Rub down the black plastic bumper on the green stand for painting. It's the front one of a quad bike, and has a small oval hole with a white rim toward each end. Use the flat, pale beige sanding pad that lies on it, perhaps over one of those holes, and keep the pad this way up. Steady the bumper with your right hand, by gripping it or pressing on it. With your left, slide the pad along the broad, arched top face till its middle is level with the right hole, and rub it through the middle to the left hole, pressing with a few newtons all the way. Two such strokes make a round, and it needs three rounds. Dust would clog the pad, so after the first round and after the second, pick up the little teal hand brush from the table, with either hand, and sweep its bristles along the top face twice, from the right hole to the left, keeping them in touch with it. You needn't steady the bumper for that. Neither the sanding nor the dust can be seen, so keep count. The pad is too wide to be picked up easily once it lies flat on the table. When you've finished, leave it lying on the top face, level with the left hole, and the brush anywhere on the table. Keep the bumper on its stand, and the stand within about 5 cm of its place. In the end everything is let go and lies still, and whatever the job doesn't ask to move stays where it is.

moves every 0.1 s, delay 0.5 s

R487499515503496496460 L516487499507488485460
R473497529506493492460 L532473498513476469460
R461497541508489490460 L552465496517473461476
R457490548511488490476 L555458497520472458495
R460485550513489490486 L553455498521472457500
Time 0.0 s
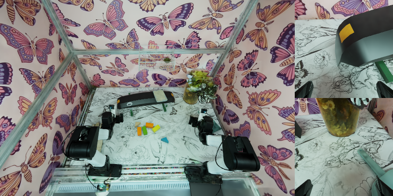C551 R597706368512544589599502486096 L440706378505543590600498495096

R459487549512489490500 L555455500522473456500
R458489547511488491500 L558460502520475457500
R457491546511488491500 L560465503519476457500
R463494544510490493500 L561475508517477459500
R468498542509492494500 L562483511516477461500
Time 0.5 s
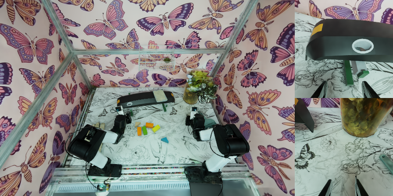C551 R582713379502544590600494501033 L466699374504531595593463508052

R480502535507495496500 L561492514514478464500
R487504530506497498500 L562496515513479466500
R494506525505498499500 L565497516512482467500
R496507525505499499500 L569498517512485468500
R497501519505499500500 L553504518509489476500
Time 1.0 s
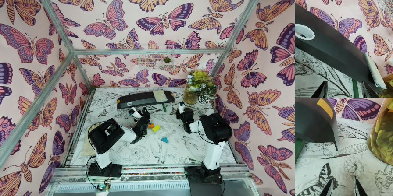C551 R566715395492538592598484515033 L498689377494511599563423512052

R497495513505499500500 L536510519506491483500
R498490508505499500500 L513512513502493492500
R498489507505499500500 L503509508500495497500
R498489507505499500500 L497507503498497500500
R498489507505499501500 L497505503498498501500
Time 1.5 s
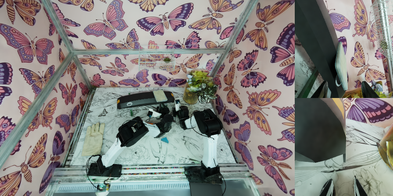C551 R564722404492538592597481517033 L531686385479499598519402503052

R498491507504499501500 L498504503
R499494505 L498502503
R500499502 L498501503
R501502500 L499500503
R501503499
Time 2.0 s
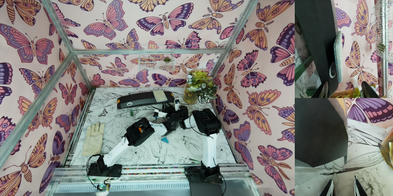C551 R563720405491535593597481517033 L534688387475499597513401503052

R501503499
R501502499
R500502499
hold
hold
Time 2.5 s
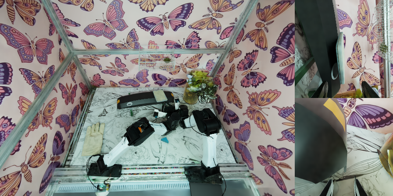C551 R563719406490533594597481517033 L533688388474500597514401504052

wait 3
R500505505 L499501508
R500508511498500499500 L498502516500501501500
R500507517 L496502523
R500505519 L493502526
R499501520 L494501525
R498501520500500500500 L495500523499501502500
R498502513 L500498515
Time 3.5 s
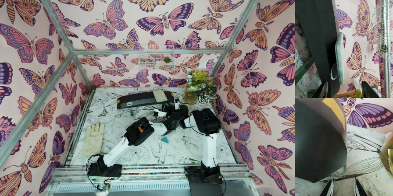C551 R563720408490534594597481517033 L533688390473500596513401503052

R499504505 L503497508
R500505500 L504500503499503501500
R500503500 L504501501
R500503500 L504501501
R500503500 L503501501
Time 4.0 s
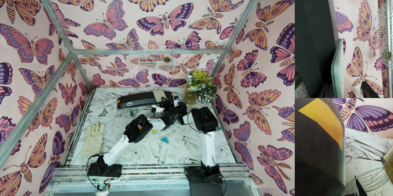C551 R562720415491532594597481516033 L529687399470499596513401503052

R500502500 L503501501
L504501501
L503501501
L503501501
L503501501
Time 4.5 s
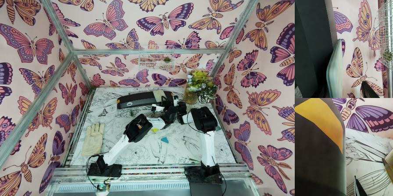C551 R562721415491533594597481516033 L529687399471500596513401504052

L503501501
L503501501
L502501501
L502501500
hold
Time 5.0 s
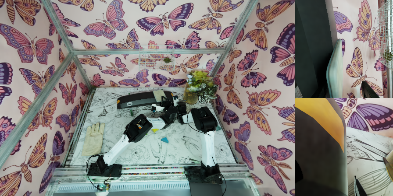C551 R562721415491533594597481517033 L529687399471500596513401503052

hold
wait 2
L498501499
L498500499
R500500500500500500467 L497504499500498501460
R501500500500500500467 L497508499500498501460
